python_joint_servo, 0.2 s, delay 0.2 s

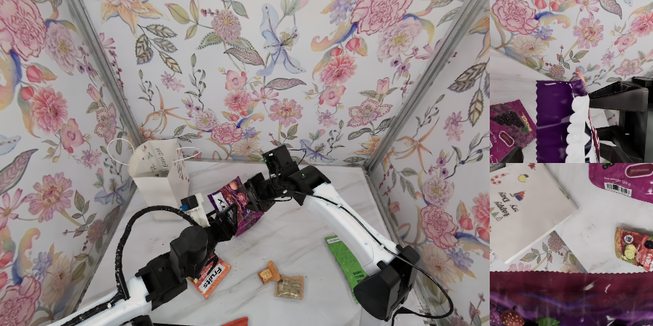R joints 36 110 114 -55 -29 88, 347 51 266, 15 72 -67, -60 -47 -64, 43. L joints -48 59 42 6 -28 -47, 292 94 282, 93 -33 -17, -14 -74 66, 68. Camera -44 23 834, 69 3 -72, 5 -100 0
right.servo_j([0.631, 1.922, 1.984, -0.951, -0.511, 1.534])
right.gripper.move(0.043)
left.servo_j([-0.843, 1.028, 0.735, 0.100, -0.490, -0.828])
left.gripper.move(0.068)

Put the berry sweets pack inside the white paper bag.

right.gripper.move(0.041)
left.servo_j([-0.826, 1.061, 0.751, 0.139, -0.472, -0.812])
left.gripper.move(0.063)
